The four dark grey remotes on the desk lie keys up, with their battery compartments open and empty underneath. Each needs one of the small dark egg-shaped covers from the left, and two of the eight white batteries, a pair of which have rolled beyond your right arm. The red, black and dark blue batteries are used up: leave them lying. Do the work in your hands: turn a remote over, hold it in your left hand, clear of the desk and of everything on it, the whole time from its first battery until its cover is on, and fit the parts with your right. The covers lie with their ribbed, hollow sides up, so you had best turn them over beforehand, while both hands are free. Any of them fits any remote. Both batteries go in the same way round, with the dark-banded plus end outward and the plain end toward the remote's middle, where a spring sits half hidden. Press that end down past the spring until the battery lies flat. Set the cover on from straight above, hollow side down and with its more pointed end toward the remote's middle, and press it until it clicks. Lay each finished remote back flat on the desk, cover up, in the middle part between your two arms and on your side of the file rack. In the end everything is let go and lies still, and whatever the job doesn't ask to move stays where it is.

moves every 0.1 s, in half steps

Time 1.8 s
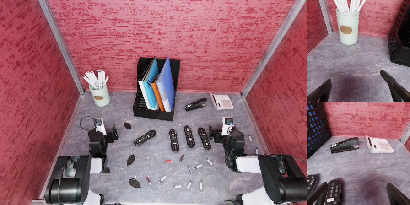C550 R593704377498532595600498503097 L438704374490531595599492513097

L522506484480510506493
L544510468459520512494
L560510458443528517490
L571514454435534519493
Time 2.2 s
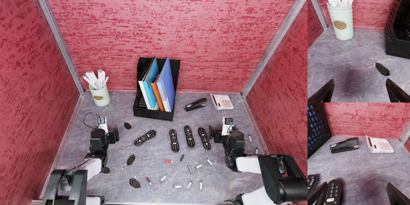C550 R593704377498532595600498503097 L442703371494541591600496508088

L570540441424536521490
L567562426414536520494
L565560418413536522490
L565548418416536521493
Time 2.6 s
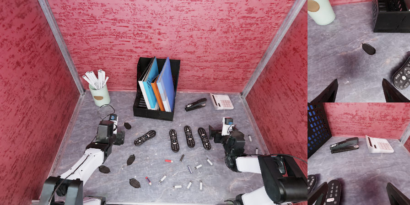C550 R593704377498532595600498503097 L455705365505571570599506488074

L563548417418536521490
L560550412415536523494
L556550410417536523490
L554546411420536522493
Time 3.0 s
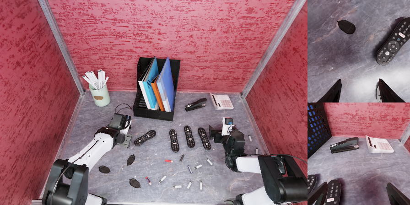C550 R593704377498532595600498503097 L466711357506592539594507467062

L542540419428532519490
L532534427437526517494
L521522439450520512500
L515514450461516510500
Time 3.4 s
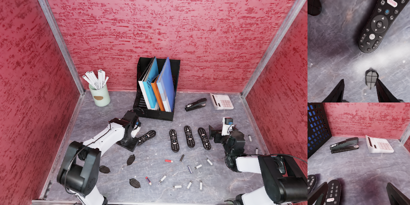C550 R593704377498532595600498503097 L472716350502599512589504454055

L510506461470512506500
L509502469476510505500
L505498477483506503500
L502498480487506501500
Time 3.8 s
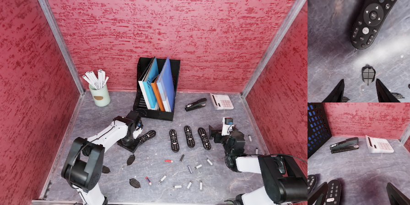C550 R593704377498532595600498503097 L473717348500600505587502451055

L501496484490504500500
L503496486492504500500
L503496486492502500500
L503498488494502501500
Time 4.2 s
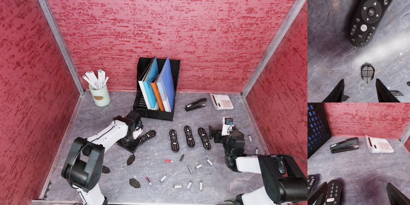C550 R593704377498532595600498503097 L473717347500600503587501450055

L502498492
L501500494
hold
hold
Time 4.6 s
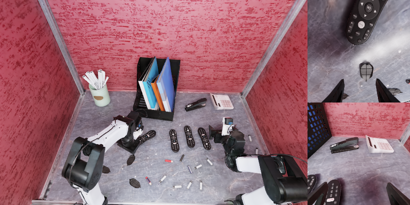C550 R593704377498532595600498503097 L473717346500600500586500450055

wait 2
L504522491
L506540481
L505544478500498500500
L503546478
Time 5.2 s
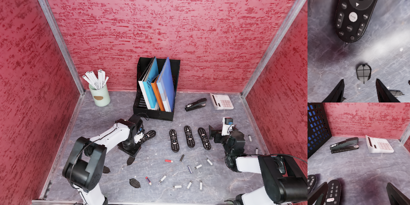C550 R593704377498532595600498503097 L474721342499600499585500448055

L504540489504492499500
L504540489504492499500
L503536488502494498500
L502530492502494498500
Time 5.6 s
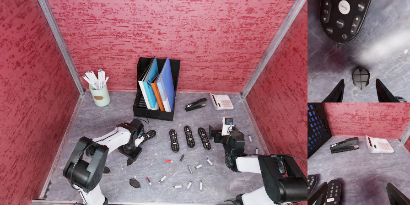C550 R593704377498532595600498503097 L475725341500600499586500449055

L501522496502494498500
L501522496
L499524496
L497522495
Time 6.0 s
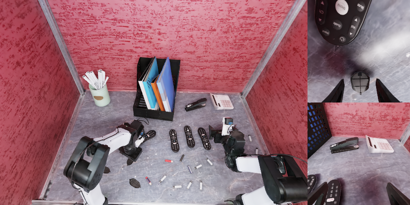C550 R593704377498532595600498503097 L475728341500600500586500449055

L497524495
L499524496
L497522495500496500490
L497516493500496500490
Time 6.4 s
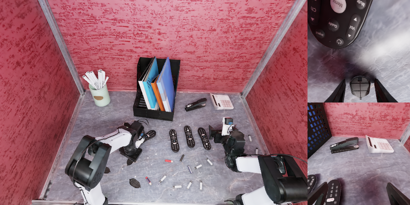C550 R593704377498532595600498503097 L475730341500600500586500449048

L497512495500496500495
L497510495
L495510493
L495510493
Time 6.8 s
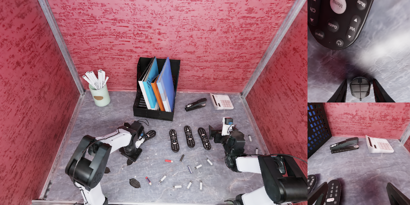C550 R593704377498532595600498503097 L475730341500600500587500450045

L495508493500496502460
L498504498500498500460
L499504494498498500468
L499504494498500500468
